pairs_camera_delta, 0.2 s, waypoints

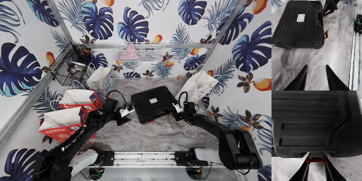R 328 197 826, -19 13 97, 94 -27 22, 34. L -51 187 688, 66 26 70, 35 72 -60, 47. Camera 798, 0 -63 -78

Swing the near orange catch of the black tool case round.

R: position x=+0 y=-5 z=-1 rotation rx=-11.5 ry=+3.6 rz=-2.7 grip=-5 | L: rotation rx=-0.1 ry=+0.0 rz=+0.0 grip=+1
